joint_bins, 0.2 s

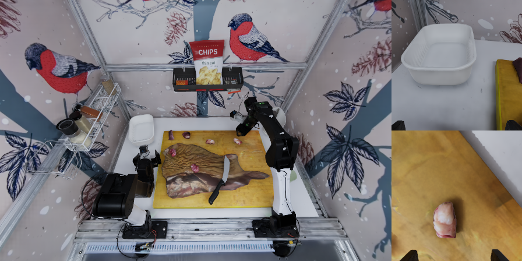R joints 8 134 133 -76 -6 -39, 493 -215 130, 20 15 -97, 73 -68 4, 62. L joints 0 87 12 61 -15 -3, 357 340 106, 94 25 -24, 25 -97 -3, 85. Camera -126 62 876, 65 0 -76, -1 -100 -1

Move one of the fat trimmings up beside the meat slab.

129 130 131 129 128 129 188 128 128 128 128 128 128 255
